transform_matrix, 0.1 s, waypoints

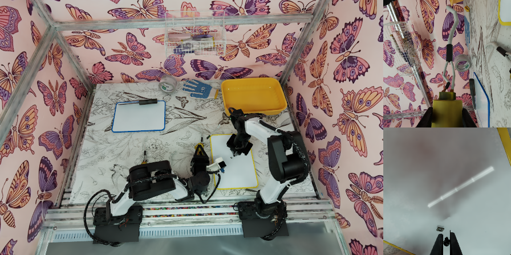R 253 -224 40, -11 7 -99, -59 -80 1, 7. L 250 -46 112, 100 -1 -2, -2 19 -98, 31. Camera -150 -9 974, 51 -1 -86, -4 -100 -1
right matrix: 0.797 -0.594 -0.107 0.253 -0.589 -0.805 0.072 -0.224 -0.129 0.006 -0.992 0.040; gripper: 0.007
left matrix: -0.016 -0.019 1.000 0.250 -0.982 0.189 -0.013 -0.046 -0.189 -0.982 -0.022 0.112; gripper: 0.031

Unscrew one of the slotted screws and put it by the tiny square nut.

right matrix: 0.798 -0.596 -0.096 0.251 -0.590 -0.803 0.081 -0.227 -0.125 -0.008 -0.992 0.030; gripper: 0.000
left matrix: -0.013 -0.018 1.000 0.250 -0.983 0.182 -0.010 -0.046 -0.182 -0.983 -0.020 0.112; gripper: 0.000
